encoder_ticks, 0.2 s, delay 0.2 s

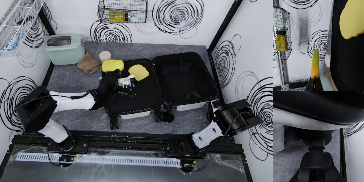R joints -66 97 21 20 -56 -74, 232 -492 36, 89 4 -45, 22 -91 36, 42. L joints -48 88 40 32 -38 74, 358 65 199, 96 -15 -22, -23 -7 -97, 3. Camera -176 -43 894, 51 0 -86, 3 -100 2
1292,3153,2289,2281,1405,1203,42,1501,3053,2504,2415,1612,2895,3

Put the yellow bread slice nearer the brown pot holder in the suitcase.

1293,3152,2286,2267,1397,1195,36,1487,3036,2538,2259,1728,2950,1
